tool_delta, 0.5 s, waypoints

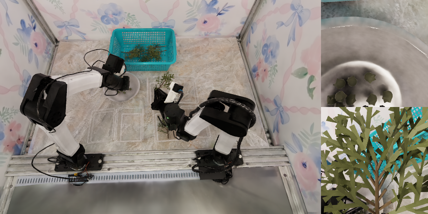R -12 701 447, -37 8 93, 73 64 24, 7. L -182 787 534, 18 88 43, 98 -14 -13, 12. Camera 838, 0 89 46, 100 0 0

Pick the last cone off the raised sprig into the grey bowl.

R500500500500500500493 L499499500500500499512
